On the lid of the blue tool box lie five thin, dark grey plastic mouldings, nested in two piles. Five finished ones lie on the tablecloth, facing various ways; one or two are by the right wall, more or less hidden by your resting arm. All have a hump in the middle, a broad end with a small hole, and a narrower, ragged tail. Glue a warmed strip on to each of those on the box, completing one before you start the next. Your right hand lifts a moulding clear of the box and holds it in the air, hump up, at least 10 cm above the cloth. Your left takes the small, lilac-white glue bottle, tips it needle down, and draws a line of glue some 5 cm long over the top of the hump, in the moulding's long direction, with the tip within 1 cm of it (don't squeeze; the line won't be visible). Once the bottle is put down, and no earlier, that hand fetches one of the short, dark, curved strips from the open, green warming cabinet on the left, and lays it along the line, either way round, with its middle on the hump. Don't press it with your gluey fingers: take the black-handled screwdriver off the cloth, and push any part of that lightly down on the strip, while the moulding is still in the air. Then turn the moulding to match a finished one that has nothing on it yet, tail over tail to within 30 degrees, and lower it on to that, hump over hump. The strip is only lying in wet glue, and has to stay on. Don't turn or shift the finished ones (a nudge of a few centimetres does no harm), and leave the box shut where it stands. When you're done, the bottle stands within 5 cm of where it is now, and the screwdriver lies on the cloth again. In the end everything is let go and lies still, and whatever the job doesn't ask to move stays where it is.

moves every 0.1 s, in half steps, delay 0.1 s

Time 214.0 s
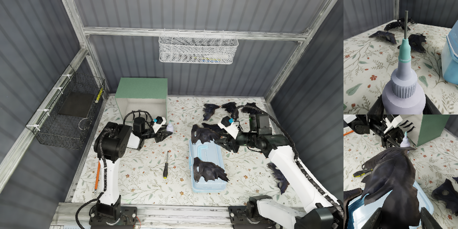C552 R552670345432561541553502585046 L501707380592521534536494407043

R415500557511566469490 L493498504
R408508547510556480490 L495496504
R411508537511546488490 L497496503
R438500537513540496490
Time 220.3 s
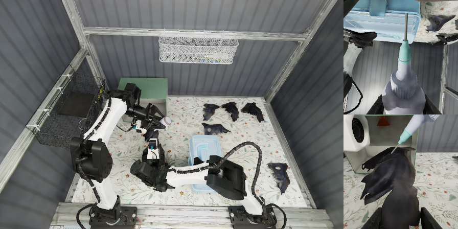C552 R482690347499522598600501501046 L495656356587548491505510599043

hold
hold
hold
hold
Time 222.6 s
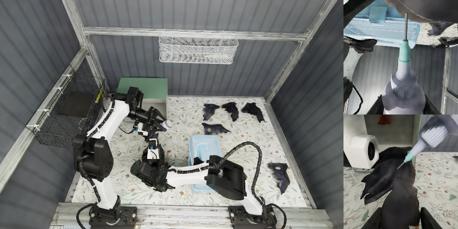C552 R482690347499522597600500501046 L496662356587548489507511599043

R500496500 L486500521
R500496500 L486500521
R501496502 L487502519
R500496500 L487502517
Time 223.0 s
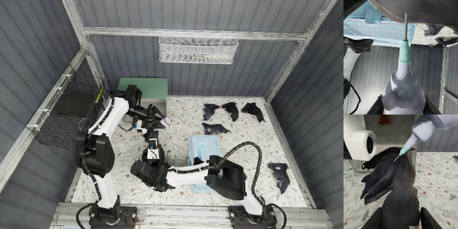C552 R482690347499522597600500501046 L494662359587549490506510599043

R500496500 L487502519
R500496500 L487502519
R500496500 L488502521
R500496500 L490504520500498500500
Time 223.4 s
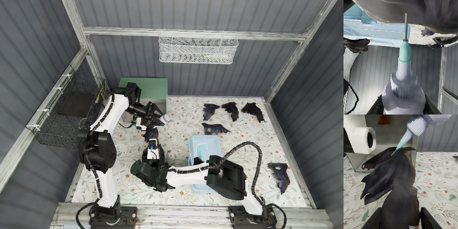C552 R482690347499522597600500501046 L493662363587549490506510599043

R500496500 L492504513
R501496502 L493504504
L494502502
L494502502
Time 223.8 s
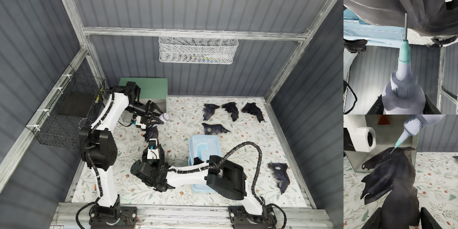C552 R482690347499522598600500501046 L493662365587549490506509599043

L494502502
L496502501
L496502501
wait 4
L496488495
L493476490502500499500
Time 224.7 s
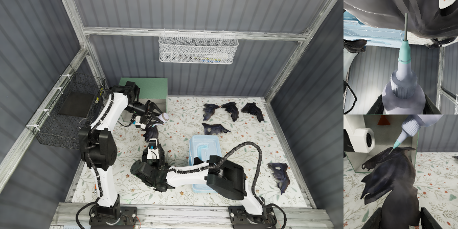C552 R482690347499522598600500501046 L492662365587549491505509599043

L494470496518506498500
L496468501534510495500
L502472508553514494500
L504474513563518492500
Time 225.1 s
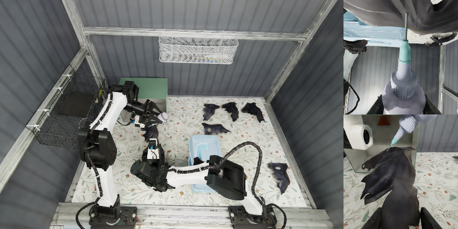C552 R482690347499522598600500501046 L491661365587549491508504600043

R507510496488490483490 L506476511567518493500
R515520493478478463490 L505474509569518492500
R525520492471472455490 L506476506567518493500
R534526495467470450490 L507474508567520493500
